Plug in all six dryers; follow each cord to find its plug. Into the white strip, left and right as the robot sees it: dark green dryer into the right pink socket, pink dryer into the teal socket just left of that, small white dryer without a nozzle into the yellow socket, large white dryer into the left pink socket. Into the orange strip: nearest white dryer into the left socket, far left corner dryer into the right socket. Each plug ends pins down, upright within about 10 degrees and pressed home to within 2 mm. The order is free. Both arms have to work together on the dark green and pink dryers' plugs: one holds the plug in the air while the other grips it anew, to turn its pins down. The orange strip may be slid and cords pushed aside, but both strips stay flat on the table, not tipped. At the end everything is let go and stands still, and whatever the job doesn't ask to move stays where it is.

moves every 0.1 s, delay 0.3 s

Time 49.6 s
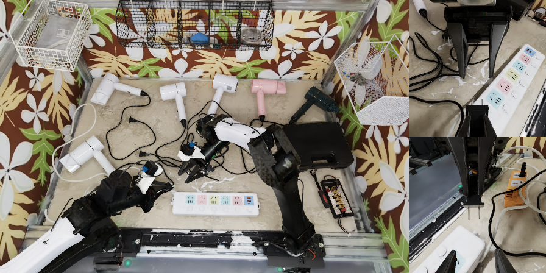C559 R482700327430534437442523578041 L468693319570556544562482424015

R523492527503527496500 L511489508493486506490
R524492527503527495500 L512490507493486506490
R524489528504527495500 L512492506493486506490
R525488528504527495500 L512493505492487506490
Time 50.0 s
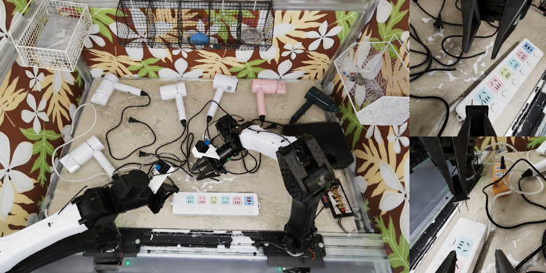C559 R492697329419539456463526589041 L474692317563566540567480429015

R526489528504527495500 L512493504492487506490
R527490527504528495500 L512493504492487507490
R528490527504528495500 L512494502492488507490
R529490526504528494500 L512494502493488507490
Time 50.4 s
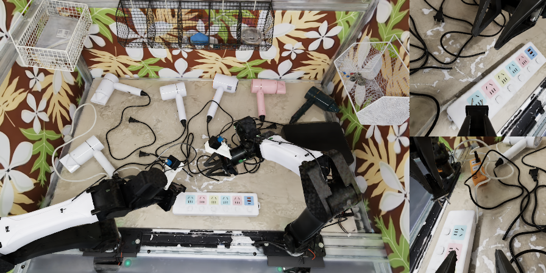C559 R501697333414545477490530595041 L480691317554574540575479437015

R530490527504528494500 L511496502492489508490
R531491527503528494500 L511498501492489508490
R532492526503528494500 L511499501492489509490
R533492526503528494500 L510499500492489509490
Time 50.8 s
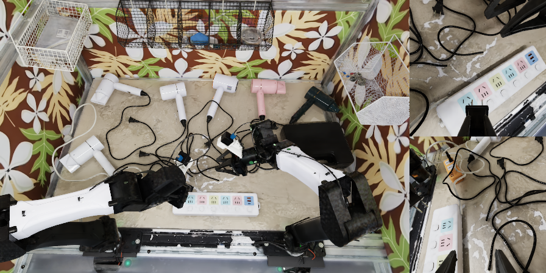C559 R510695337414551499517531594041 L486690317546581537582478446015

R534491525504528494500 L510500499492490509490
R535491525504528493500 L510501499492490509490
R535491524503529493500 L509502498491490510490
R536492524502529493500 L510503498491490510490
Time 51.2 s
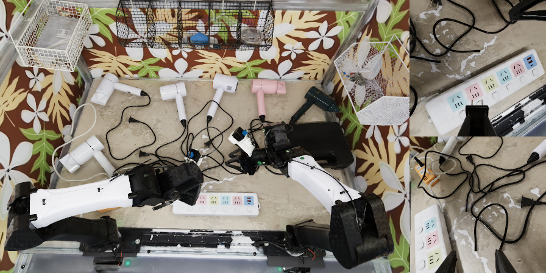C559 R520695342420557520543530585041 L492689316538587533587479456015

R538494522502529493500 L510503497490491510490
R539495522501529492500 L509504495489492510490
R540494521501529492500 L509505493489492511490
R540493521502530492500 L509506492489492511490
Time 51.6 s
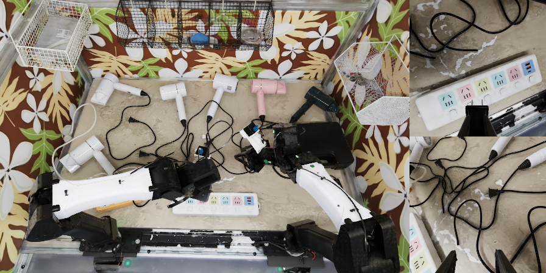C559 R529693347432563539565527571041 L498689317529591529592482466015

R541490522503530492500 L508507492489492511490
R541487523504530492500 L507508492488492511490
R542485524504530492500 L507508492488491511490
R542482525505531492500 L507508492488492512490
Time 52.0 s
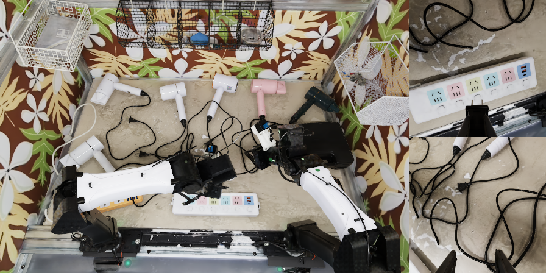C559 R539694350450570551583523551041 L504689316522595523595485474015

R542478526507531492500 L507509492488492512490
R543477526507531492500 L506510491488492513490
R544479525506531492500 L505511491488492513490
R545479525506531492500 L504512490487492513490
